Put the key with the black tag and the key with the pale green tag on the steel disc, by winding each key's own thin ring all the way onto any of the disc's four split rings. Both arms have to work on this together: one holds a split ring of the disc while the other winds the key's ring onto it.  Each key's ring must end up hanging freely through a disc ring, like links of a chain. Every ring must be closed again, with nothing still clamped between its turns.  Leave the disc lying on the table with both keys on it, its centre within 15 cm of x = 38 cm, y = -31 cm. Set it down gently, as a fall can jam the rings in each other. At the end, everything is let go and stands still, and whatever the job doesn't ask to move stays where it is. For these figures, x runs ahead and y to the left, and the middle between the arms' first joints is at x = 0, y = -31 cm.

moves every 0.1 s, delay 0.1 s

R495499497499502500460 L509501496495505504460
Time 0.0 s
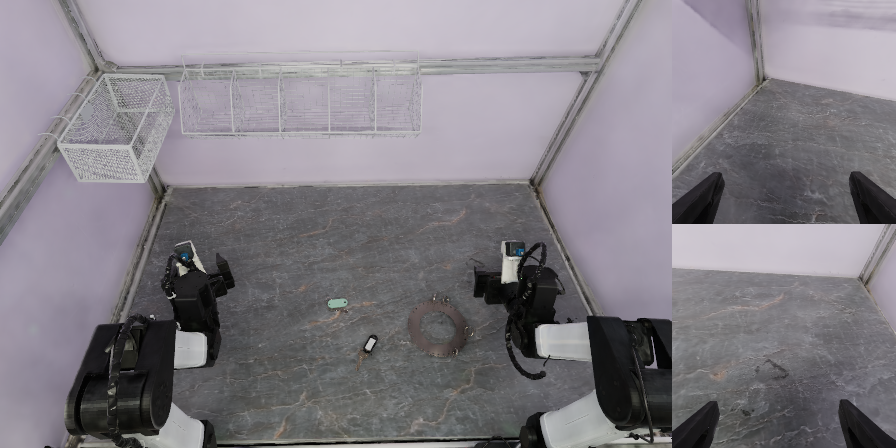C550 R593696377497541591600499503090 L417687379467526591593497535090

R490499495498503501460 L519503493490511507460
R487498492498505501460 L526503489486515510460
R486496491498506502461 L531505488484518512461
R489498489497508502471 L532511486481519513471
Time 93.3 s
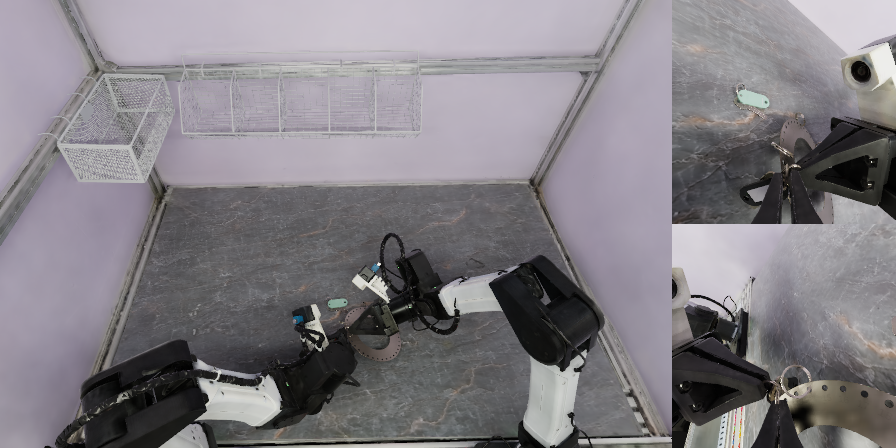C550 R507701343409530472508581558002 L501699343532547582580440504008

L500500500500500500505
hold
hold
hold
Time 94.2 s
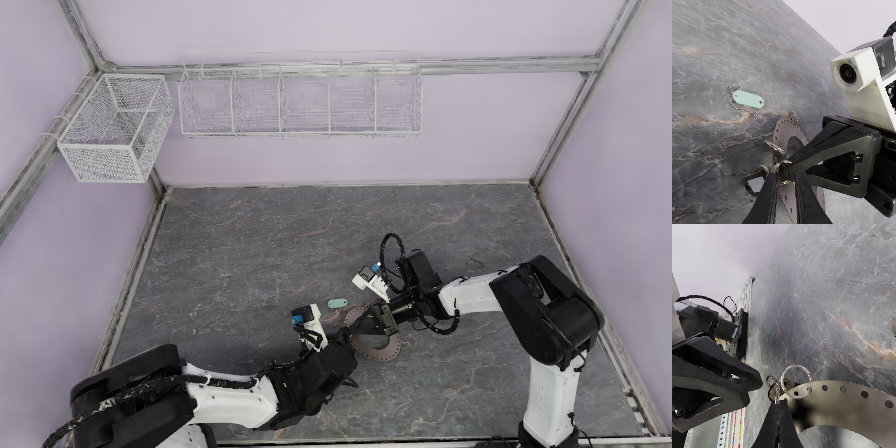C550 R507701343409530472508581559002 L502696341534546582578438502012

L488503490499498503500
L488503491500497503500
L488501491500497503500
L489502493500497503500
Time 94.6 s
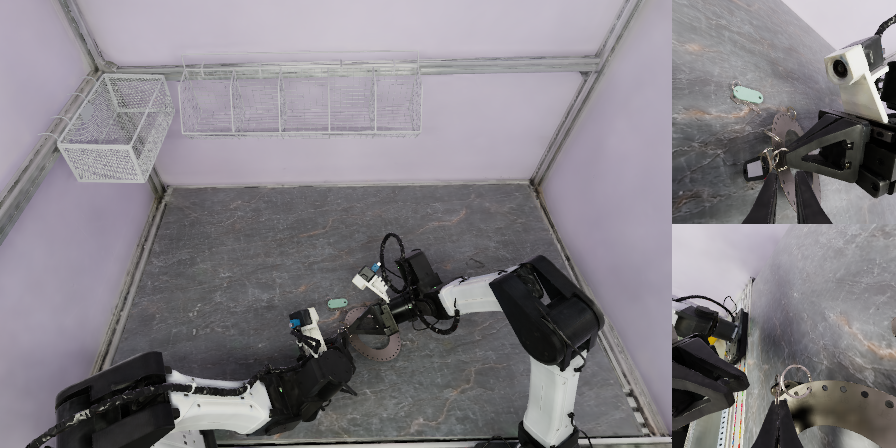C550 R507701343409530472508581559002 L501695338534546582578438502012

L489504496500497503500
L490505498500497503500
L491506498500497503500
L492505498500498502500
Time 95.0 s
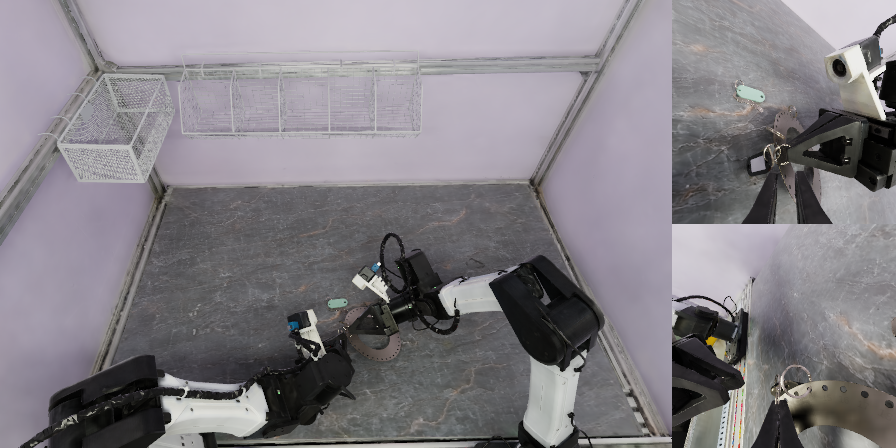C550 R507701343409530472508581559002 L500695338534546582579439502012

L493504498
L494503499
L497501500
hold
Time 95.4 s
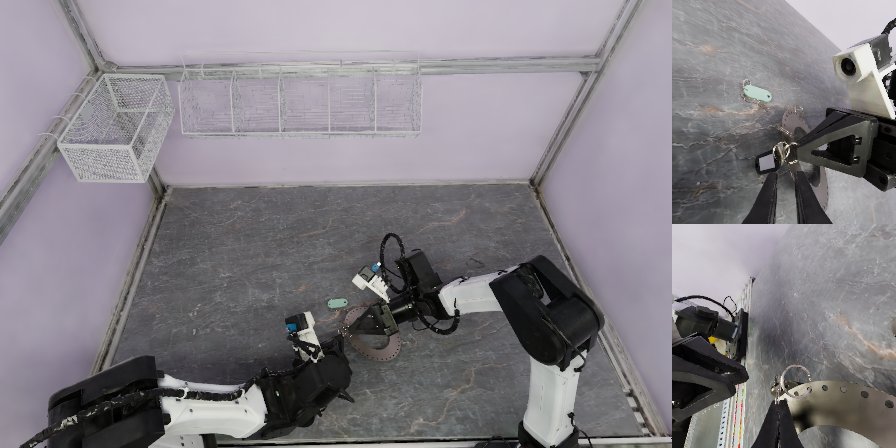C550 R507701343409530472508581559002 L498696338532547582580440504012

hold
hold
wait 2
R500500500508497502499 L497496507497504499500
R500500500515494505499 L494492515493509498500
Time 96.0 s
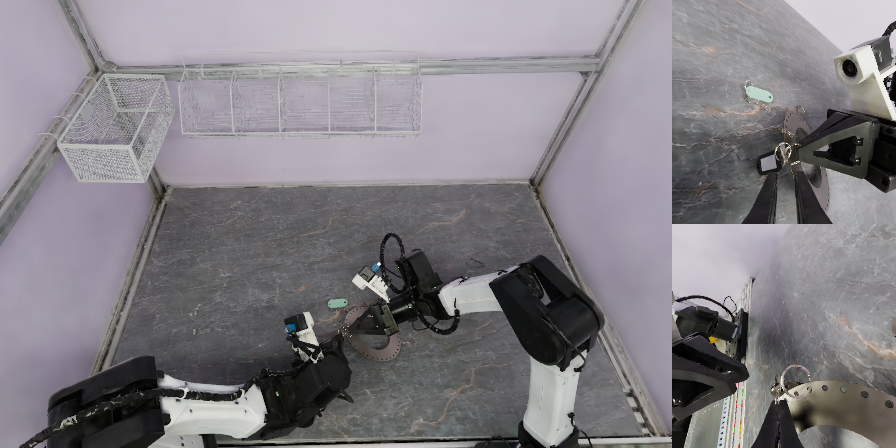C550 R507701343409530472507579561002 L497695339532547582579439504012

R500500500522492507499 L492490520490513497500
R500500499525491507499 L495493519489518498500
R500501498527490508499 L502497514488523499500
R501501499528490508499 L506496513488525498500
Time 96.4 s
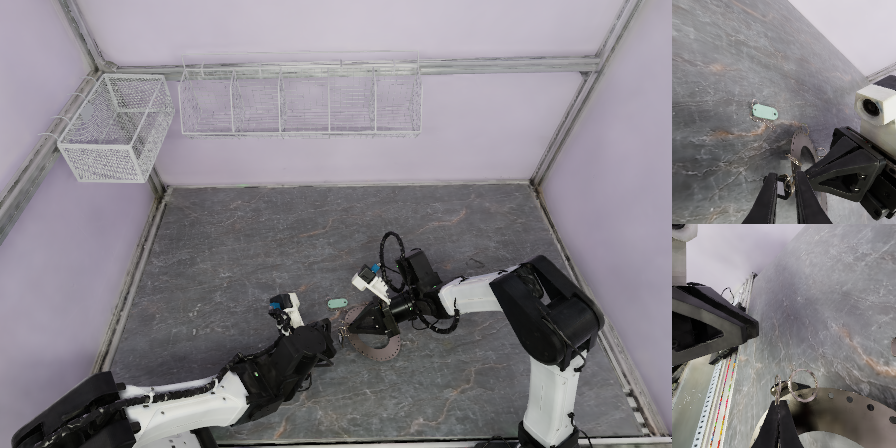C550 R507701344409530471498566575002 L491694346537553576578437506012

R501501499528490508499 L509492514488526496500
R501501499528490508499 L510491515489526495500
R501501499528490508499 L509496514489526495500
R501501499528490508499 L508503513489526495500
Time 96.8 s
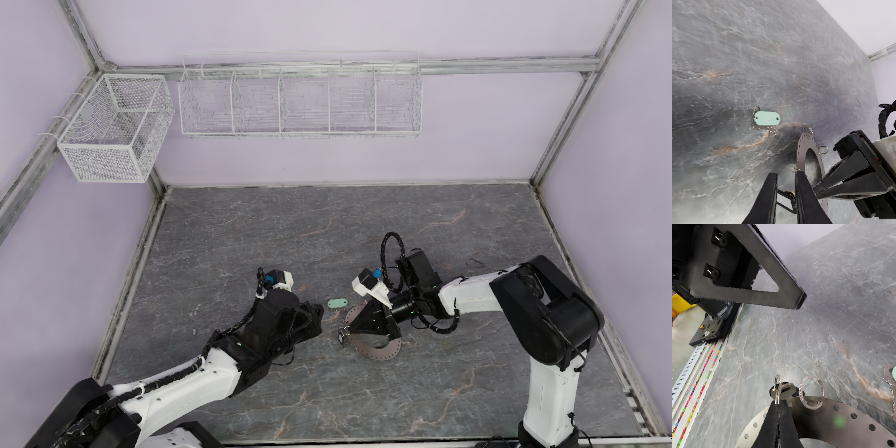C550 R507700344409530471486544589002 L488693354549560563576435502012

R500500499529490508499 L506506512489526494500
R500501499528490508499 L506506514490526493500
R501500499529490508499 L505505515491525492500
R501501499529490508499 L504506516491525492500
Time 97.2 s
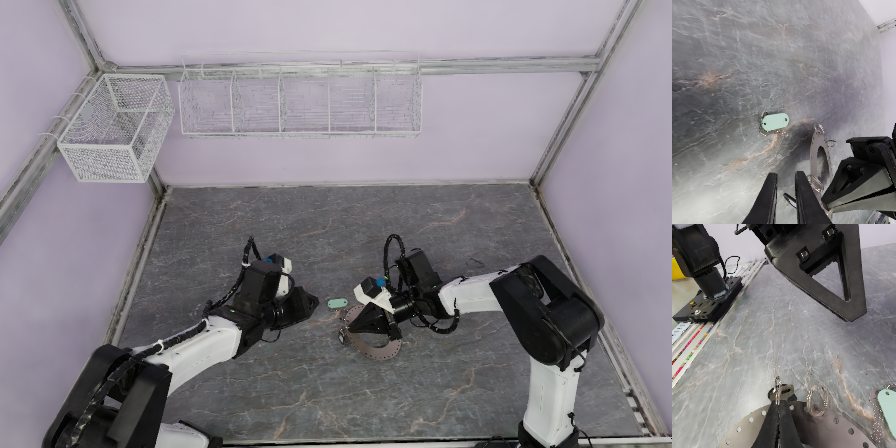C550 R506700344410531470475518595002 L486698360560566546574433500012

R501500499529490508499 L503509515491524492500
R501500499528490508499 L502512515491524491500
R501500499528490508499 L503514512492521491500
R501500499528490508499 L505514508494519492500
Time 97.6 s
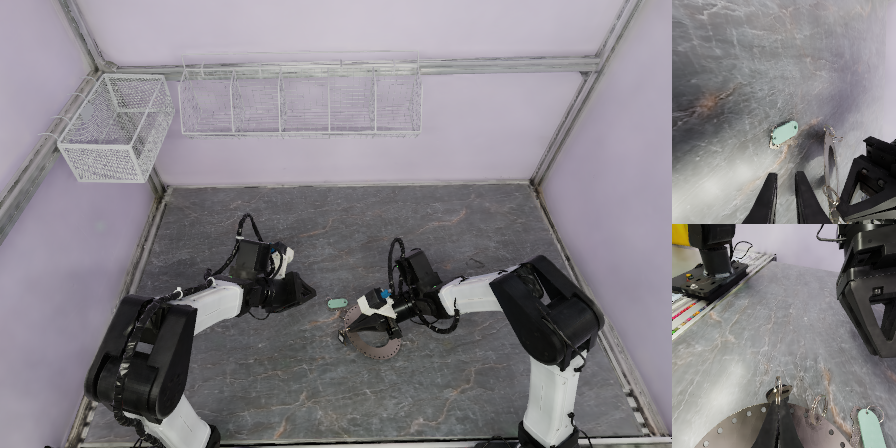C550 R506700344410531470465491593002 L484704367569567528571430496012

R500500499521493506499 L506507502496514493500
R500500499519493505499 L509505501498511493500
R501500499518494505499 L508504503499509493500
R501501499518494505499 L508506506499507494500
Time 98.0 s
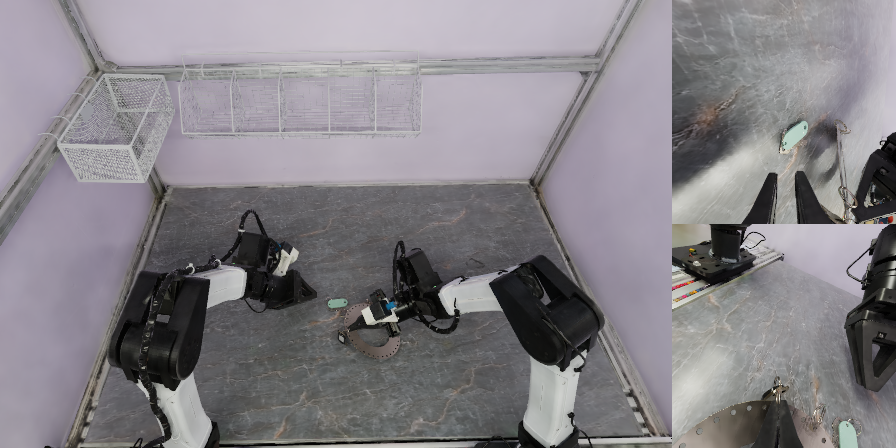C550 R506699344410532470460470587002 L486708368572567518569428492012

R501501499512495503499 L507503505499506494500
R501501499511496503499 L507500504500505494500
R501501499510496502499 L508500504500504494500
R502502498510496502499 L509501504501504495500
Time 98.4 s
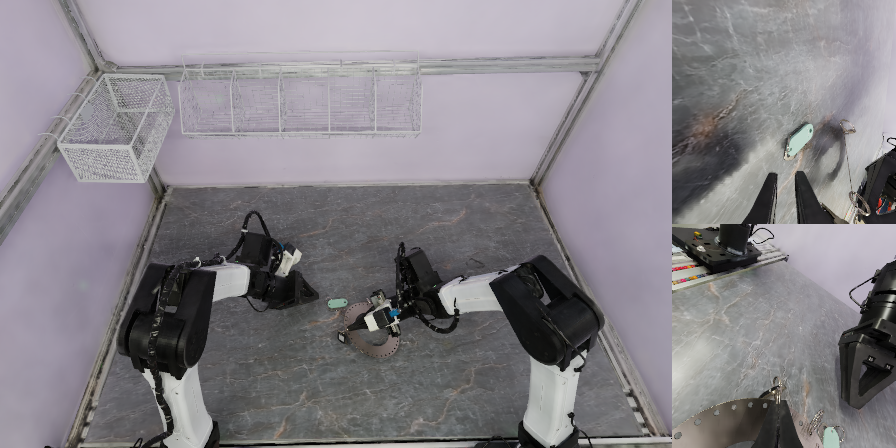C550 R506699344410532470458457580002 L486711368573567515568427492012

R501502497510496502499 L510503505501503495500
R502502497510496502499 L511502506502503495500
R502502497514495503499 L510500506502503495500
R502502498519493505499 L509499505501502495500
